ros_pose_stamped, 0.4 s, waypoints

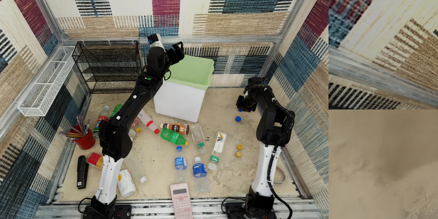R 527 -408 59, 32 -4 -95, -40 -91 -10, 30. L 591 4 428, 91 -40 5, -35 -71 62, 88. Camera -119 49 868, 63 0 -78, -2 -100 -2
right_pose: {position: {x: 0.5272, y: -0.4079, z: 0.0586}, orientation: {x: -0.964, y: 0.212, z: -0.163, w: 0.015}}
right_gripper: {position: 0.0301}
left_pose: {position: {x: 0.5910, y: 0.0039, z: 0.4284}, orientation: {x: 0.683, y: 0.085, z: 0.622, w: 0.373}}
left_gripper: {position: 0.0876}

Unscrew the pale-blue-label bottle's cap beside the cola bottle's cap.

right_pose: {position: {x: 0.5207, y: -0.4140, z: 0.0300}, orientation: {x: -0.963, y: 0.229, z: -0.141, w: 0.005}}
right_gripper: {position: 0.0233}
left_pose: {position: {x: 0.5887, y: 0.0038, z: 0.4330}, orientation: {x: 0.679, y: 0.083, z: 0.623, w: 0.379}}
